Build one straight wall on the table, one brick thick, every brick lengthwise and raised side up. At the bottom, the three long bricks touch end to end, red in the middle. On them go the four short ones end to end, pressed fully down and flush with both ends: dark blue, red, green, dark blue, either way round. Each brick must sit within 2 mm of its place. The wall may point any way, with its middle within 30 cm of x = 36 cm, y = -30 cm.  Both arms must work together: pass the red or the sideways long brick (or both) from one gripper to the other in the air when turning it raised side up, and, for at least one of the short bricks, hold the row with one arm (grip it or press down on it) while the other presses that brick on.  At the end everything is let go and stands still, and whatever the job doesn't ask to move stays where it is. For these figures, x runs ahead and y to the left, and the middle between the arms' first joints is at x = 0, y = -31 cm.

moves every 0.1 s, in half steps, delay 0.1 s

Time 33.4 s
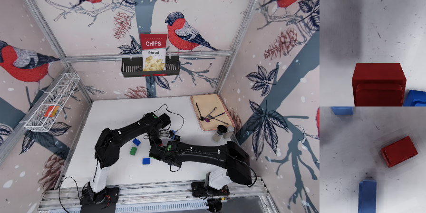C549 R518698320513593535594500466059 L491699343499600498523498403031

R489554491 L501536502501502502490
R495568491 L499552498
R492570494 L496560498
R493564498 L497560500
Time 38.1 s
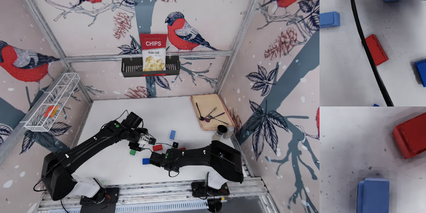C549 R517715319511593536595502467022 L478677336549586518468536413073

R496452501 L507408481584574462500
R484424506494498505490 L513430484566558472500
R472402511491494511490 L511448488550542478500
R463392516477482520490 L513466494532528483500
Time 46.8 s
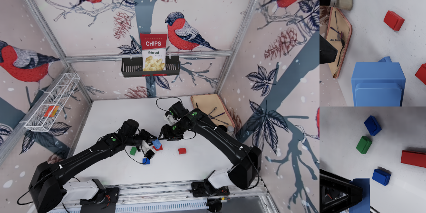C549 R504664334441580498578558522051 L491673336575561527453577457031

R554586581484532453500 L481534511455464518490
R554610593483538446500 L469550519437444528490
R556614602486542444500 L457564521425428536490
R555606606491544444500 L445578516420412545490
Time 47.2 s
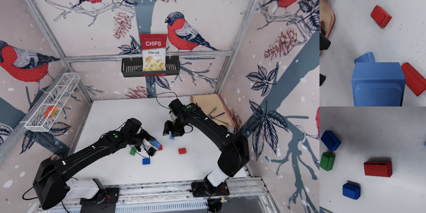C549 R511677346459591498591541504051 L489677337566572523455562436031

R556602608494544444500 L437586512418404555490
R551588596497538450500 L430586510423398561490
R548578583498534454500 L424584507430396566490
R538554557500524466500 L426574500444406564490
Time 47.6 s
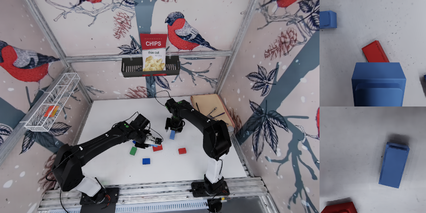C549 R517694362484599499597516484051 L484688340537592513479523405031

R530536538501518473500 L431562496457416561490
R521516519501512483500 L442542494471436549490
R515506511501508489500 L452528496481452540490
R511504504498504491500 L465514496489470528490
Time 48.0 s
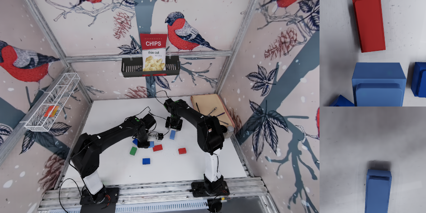C549 R520700368494600501597506476051 L477697341511599502512501401031

R510504502498502494500 L476506500494482518490
R508506501498502494500 L483504502496488514490
R510508499496502493500 L487504503498492513490
R509506498495502494500 L490504504498494510490
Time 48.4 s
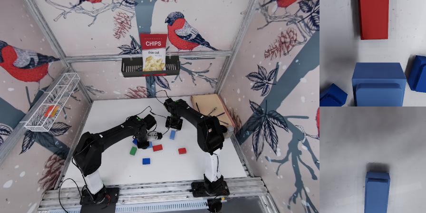C549 R521699369495600502597505476051 L475698340505600500520499402031

R507504496496502495500 L490506504498496510490
R506502495 L491506502498498510490
R505498496 L494504500498498507490
R502500496 L496500501
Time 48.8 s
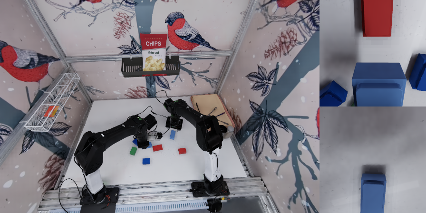C549 R522700369497600501597503475051 L474699340502600499522499402031

hold
hold
hold
hold
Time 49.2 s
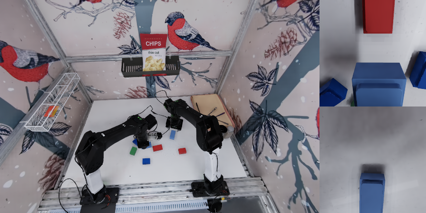C549 R522700369498600500597502475051 L473699340500600498523498403031

R499506498500500500511 L502508499
R500512497500500500511 L502514499
R499528496500500500507 L502530499
R498542494 L502546499
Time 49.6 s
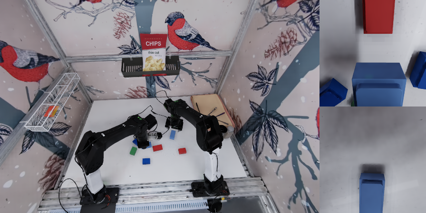C549 R522701368498600500597502474062 L473699340500600499523499403031

R497552497 L499562496
R496554501 L500566497
R495554507 L506564500
R492556509 L510558505
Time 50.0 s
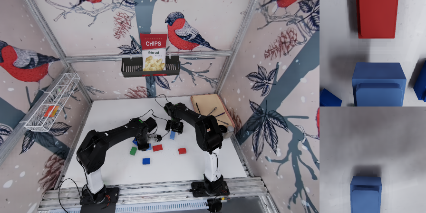C549 R523707367499600499597501474062 L473706339499600497523498403031

R492552509 L511552504
R494548508 L510546502
R495538507 L508538501
R495530504 L506532498
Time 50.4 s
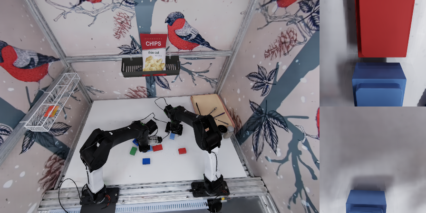C549 R522714367498600500597502474062 L473713340500600498523498403031

R497524503 L505524496
R497520500 L500520494
R497518500 L500516494
R499516498 L499514493
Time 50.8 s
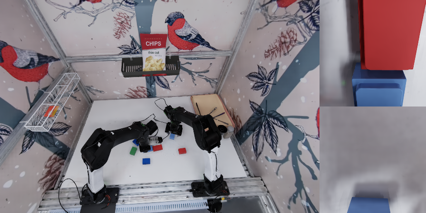C549 R522715368497600501597503474062 L474714341500600499523499403031

R500516497 L498514491
R500516497 L498514491
R500514497 L498512491
R500508500 L502508496
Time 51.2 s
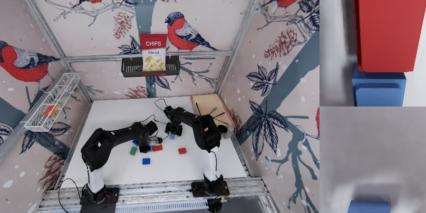C549 R522717368498600500597502474062 L474716340500600499523499403031

L502504499
L500504497
L499504496
L497502497
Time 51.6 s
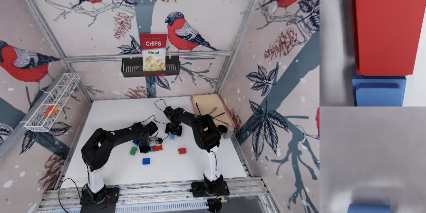C549 R522717368498600500597502474062 L474716341500600499523499403031

L497504497
R502500499499500498460 L497502497498500501540
R502500499499500498460 L497502497498500501540
R502500499499500498475 L499502498498500501529
R500498500500500500489 L500498500500500500505
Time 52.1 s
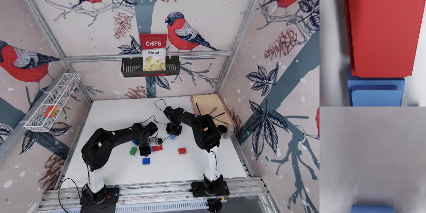C549 R522718368498600500597502474031 L474717340500600499523499403070

R500498500500500500489 L501496502
R500498500500500500489 L501496502
L501496502
L501496502
L501496502
L501496502
L501490502
L501484502
R500492500 L501466502
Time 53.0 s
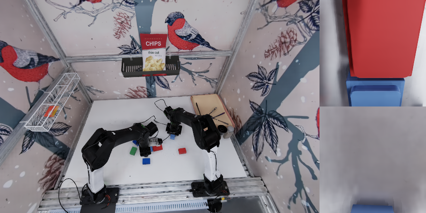C549 R522718368498600500597502474031 L474717340499600498523498403073

R500486500 L504450505
R498468501 L500430503503494497500
R497452503 L494414502503490497500
R495432504501492502490 L477412498503470497500
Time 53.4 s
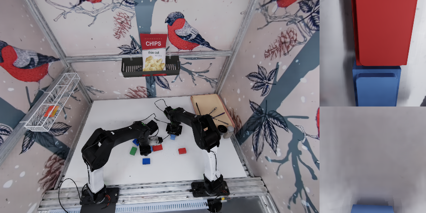C549 R523717367499600499597501474031 L474713340499600497523498403073

R494418500504486502490 L465416496503454497500
R491420489504464502490 L444440490502428499500
R489424478505444503490 L427456492502406499500
R481438469504416505490 L417474490502390499500
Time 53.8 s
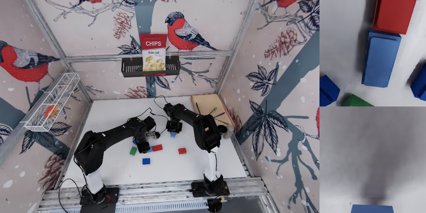C549 R522709367500600498598500481031 L470702340500600499544499410073

R477452464504396505490 L413482485499384498500
R474464464504380505490 L426486487500392497500
R475472461505372506490 L438488490500404497500
R476476457504368505490 L459490493502428496500
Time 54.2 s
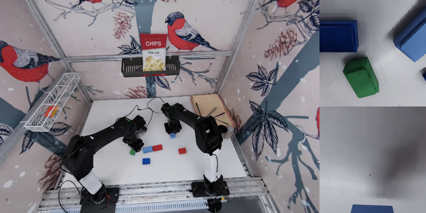C549 R520704363500600497596501527031 L458700338499600499583500445073

R478478456504366505490 L472492495502446496500
R475478458505366506490 L483492496502466496500
R475480458504366507490 L490492498503480497500
R473480460504368507490 L493490498503488497500
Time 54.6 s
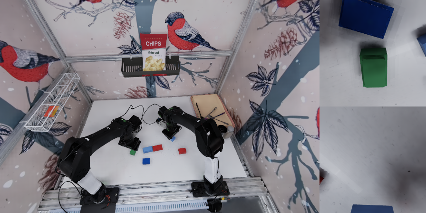C549 R517703356501600496563502578031 L454700338499600499594500467073

R473482463504368507490 L494492500503492497500
R476482466504382507490 L496490498502496496500
R477482470502396509490 L496490498
R482484479502422509490 L494492500
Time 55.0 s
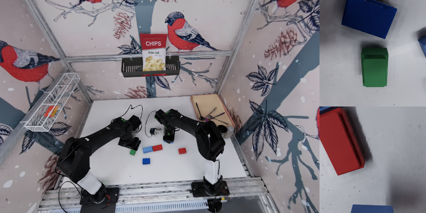C549 R514703351503600496509503600031 L454700338499600499595500470073

R487484485502442509490 L496496498
R491486489502462509490
R491486492504476507490
R489486494504484507490
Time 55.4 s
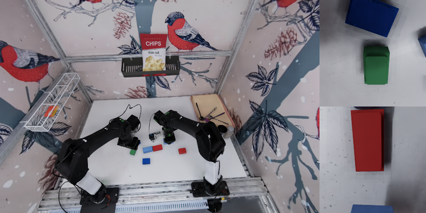C549 R513702350503600497483504598031 L453699338501600500596499471073

R489486494504490507490
R491486492502492509490
R491486492502494509490
R490486495502494509490
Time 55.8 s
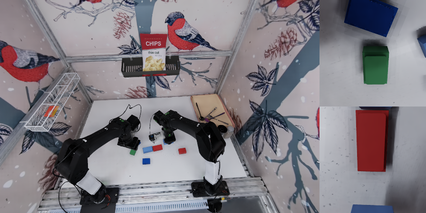C549 R513702350503600498480503598031 L453699338501600500596499471073

R490492495501496507490
R493498495
R496504495
hold
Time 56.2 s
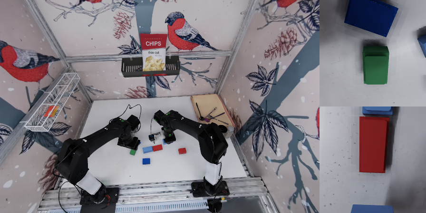C549 R512700350500600499477501597031 L453699338501600500596499471073

hold
hold
hold
hold
R503508500 L500510500501500502482
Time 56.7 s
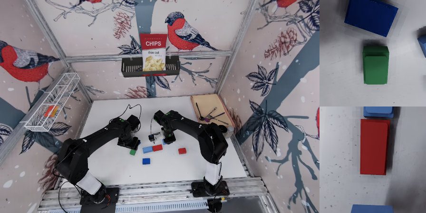C549 R512700349499600498477501597031 L453699338501600500596499471073

R503514500 L500518500501500502482
R503528500 L500536500501500502490
R501538504 L504548505
R501548504 L507558508
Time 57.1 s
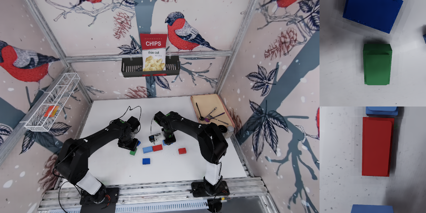C549 R512702349500600498477502597031 L452701336500600498596499471056

R499554508 L509564511
R497558508 L510562515
R492560509 L512556516506500498500
R492556509 L513542518506500498500
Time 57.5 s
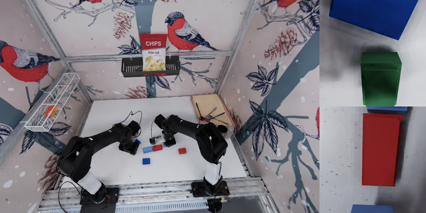C549 R513708348499600499477501597031 L452710335499600497596500471056

R492552507 L512534516506500498500
R494540505 L510522515
R495534504 L508516509
R498526504 L507512508
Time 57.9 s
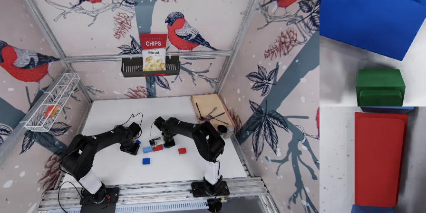C549 R512714349499600499477501597031 L452715336500600499596499471056

R500524503 L505510506
R503522500496502495490 L504510505
R503520497496502495490 L504510505
R503518497495502494490 L504508502
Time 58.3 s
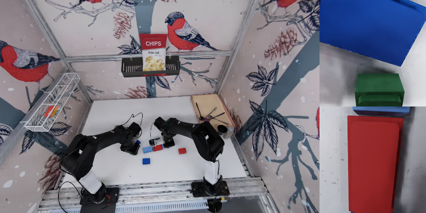C549 R511716349498600500477500597031 L453716337501600500596499471056

R503518497496502495490 L503504500
R504514499
R501506502
hold
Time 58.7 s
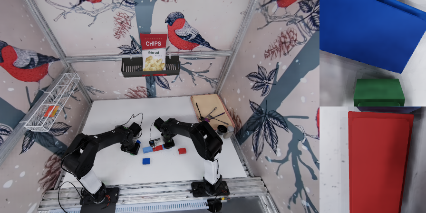C549 R512717349500600498477502597031 L453716337501600500596499471056

hold
R501502502500500497540 L500500500501500502464
R501502502500500497540 L500500500501500502464
R501500502502500499530 L500500500501500502480
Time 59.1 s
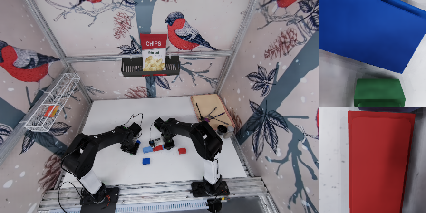C549 R512718349500600498477502597056 L453716337501600500596499471035

R498494504503500500505 L500500500501500502490
R498494504 L500500500501500502490
R498494504 L500500500500500500490
R498494504
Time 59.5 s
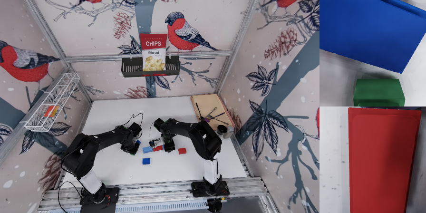C549 R512719349501600497477503597073 L453716337501600500596499471031

R497494503
R497494503
R497494503
R497488503
R497482503
R498466501 L500494500
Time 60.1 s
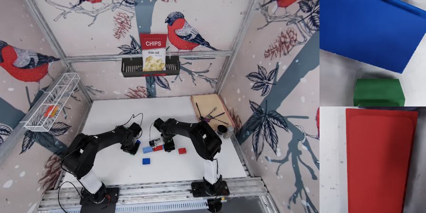C549 R512718349501600498477502597073 L453716337501600500596499471031

R502450499 L500488500
R509426492 L498472501
R518408487500502500500 L501454502
R542400472499506498500 L508432503500506500490
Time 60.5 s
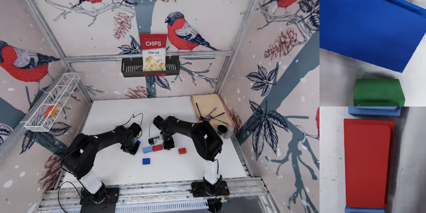C549 R511712350500600499477501597073 L453716337500600499596500471031

R564402458496510498500 L516412510504512499490
R598414439493514495500 L536412511504532499490
R619424427493518495500 L546422508503550500490
R622448418491518492500 L567442508500576503490
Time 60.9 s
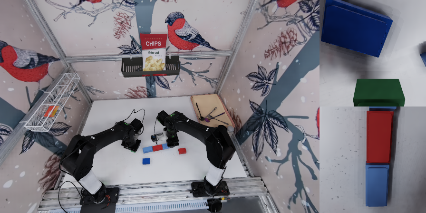C549 R518695346497600503481497598073 L457706339501600501594499465031

R611462420489516494500 L582464509498594504490
R581482438489512494500 L591482511495608507490
R560494453489510494500 L594488511497614505490
R536502469490504495500 L583486513498604504490
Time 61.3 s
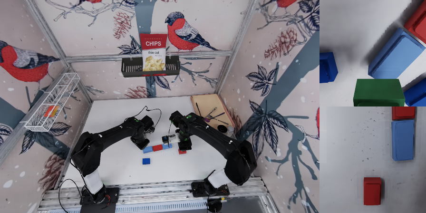C549 R532687337498600502489497599073 L472702341501600500570500428031

R523508478490502495500 L570484511500594503490
R516508481493502495500 L546486508500570503490
R513508484495500497500 L530488504498554504490
R514508485495500497500 L513490502498534504490
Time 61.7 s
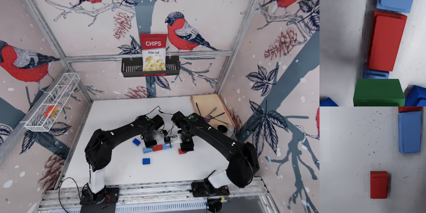C549 R534687336499600501490499599073 L484701342501600500535500406031

R515508487495502497500 L504490502500520503490
R511506488 L501490502498512501490
R506502492 L501490502500508500490
R502500496 L501490502500508500490
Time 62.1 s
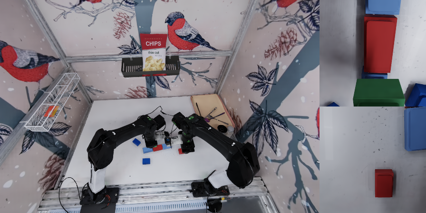C549 R536688334500600499490501600073 L484701342500600500526500403031

L503490503500506500490
L503492503
L504494502
L500500500
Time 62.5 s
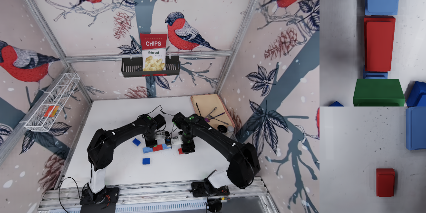C549 R536688334500600499490501600073 L485700343500600500524500403031

hold
hold
hold
hold
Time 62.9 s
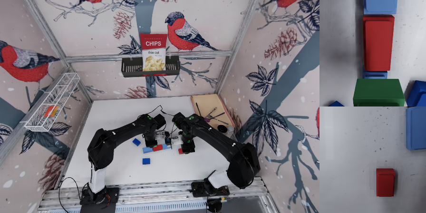C549 R536688334500600499490501600073 L484700343500600500523500403031

hold
L500504500
L500508500
L499516498
L497524500
L496534498
L494540500499498498490
L496540501
L497540503
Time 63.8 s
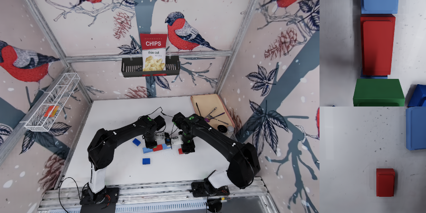C549 R536688334500600499490501600073 L484702342499600499523500403031

L500538503
L500536503
L498532501
L497528503
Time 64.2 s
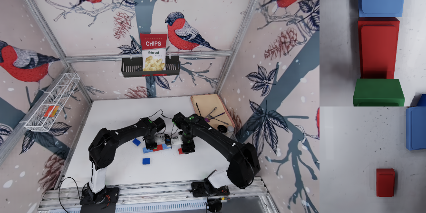C549 R536688334500600499490501600073 L484707342499600500523500403031

L497524500
L497520500
L496518498
L494516500
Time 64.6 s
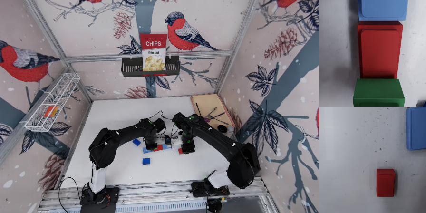C549 R536688334500600499490501600073 L484709343500600500523500403031

L494514500
L493514498
L495514497
L495510497
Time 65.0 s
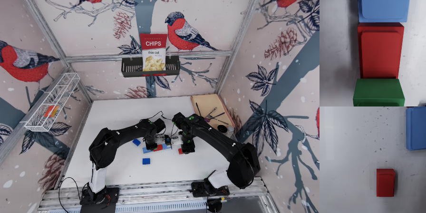C549 R536688334500600499490501600073 L484710342500600500523500403031

L497506500
L498504501
L498504501
L498504501
L498504501
R500502500500500500493 L498504501500500500540
R501502502500500500493 L498504501500500500540
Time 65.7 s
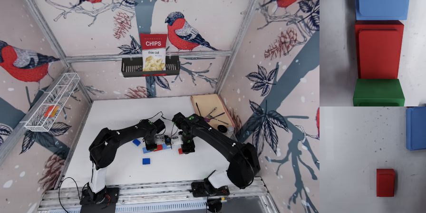C549 R536688334500600499490501600072 L484711342500600500523500403037

L498502501500500500529
L500496503500500500505
L501496502
L500496500
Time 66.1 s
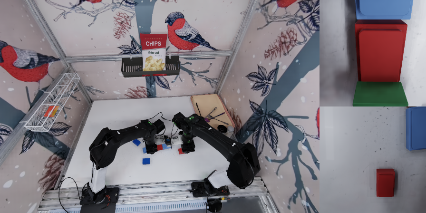C549 R536688334500600499490501600067 L484712342500600500523500403073

L500496500
L500496500
L500496500
L500496500
L500490500
L501484502
R500506503 L503468503
R502512506 L503454503
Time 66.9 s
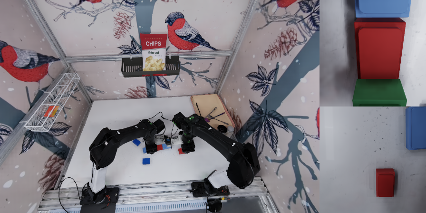C549 R536688334500600499491501600067 L484711342499600499523499403073

R506528516500496500500 L496434501502496499500
R507540526501492502500 L489418502502490499500
R508548530501490502500 L469398503505476493500
R506550534503488503500 L453380509509460489500
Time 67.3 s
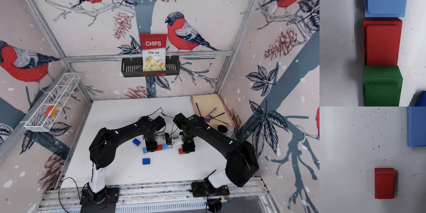C549 R538693335501600497491503600067 L484704343499600499524499403073

R502538530504488505500 L428366517515438484500
R498528525504490505500 L416362522517422480500
R494512518504492505500 L405368524519412476500
R494504511503494503500 L403376523519406476500
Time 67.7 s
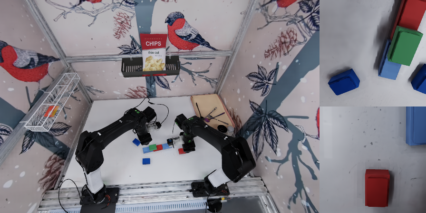C549 R539699339501600497488503599067 L473686348505600506551503414073

R497500505503494503500 L417392517516414476500
L430406513514424477500
L453430506511444482500
L469448503508458485500
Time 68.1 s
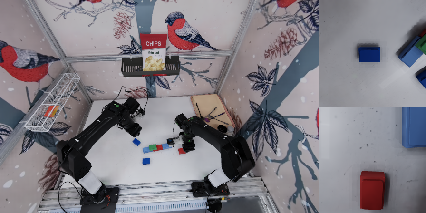C549 R539700340500600498486502599067 L459672352509598517581503442073

L489464499506474489500
L497472500506484492500
L502474499508490493500
L503474500509494492500
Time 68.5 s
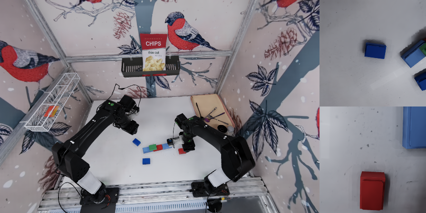C549 R539700340499600498485502599067 L456669352509598518588501452073

L503476500509494492500
L503476500509496492500
L503478500508496493500
L503486500505498496500
